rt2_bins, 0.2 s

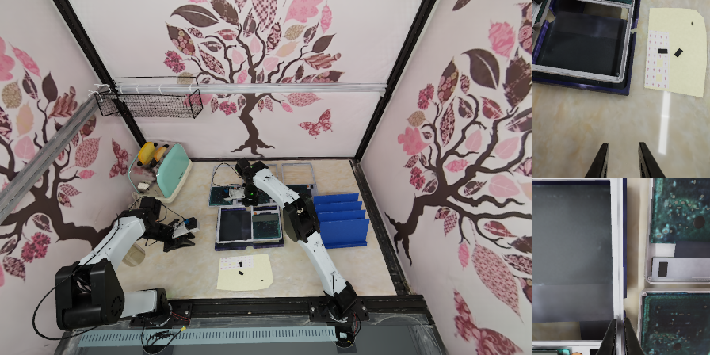R 406 24 66, 2 23 -97, 100 4 3, 6. L 221 224 112, 10 -59 -80, -98 -18 1, 26. Camera -127 -62 892, 64 0 -77, -2 -100 -1

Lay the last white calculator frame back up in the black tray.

0 128 128 127 128 128 128 255 128 128 128 128 128 128 182
